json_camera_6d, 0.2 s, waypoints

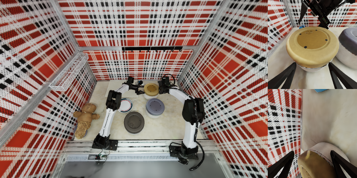R 292 -20 896, 3 -5 100, 15 99 5, 92. L 107 9 900, 93 24 27, -1 77 -64, 85. Camera 796, -1 -64 -77
{"right": {"position": [0.292, -0.020, 0.896], "rotation": [0.989, -0.147, -0.036, 0.148, 0.988, 0.047], "gripper": 0.092}, "left": {"position": [0.107, 0.009, 0.900], "rotation": [0.357, -0.591, -0.723, -0.013, 0.771, -0.637], "gripper": 0.085}}

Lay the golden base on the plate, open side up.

{"right": {"position": [0.253, -0.043, 0.877], "rotation": [0.971, -0.237, -0.016, 0.238, 0.969, 0.067], "gripper": 0.093}, "left": {"position": [0.128, 0.017, 0.880], "rotation": [0.320, -0.583, -0.747, -0.084, 0.768, -0.635], "gripper": 0.086}}
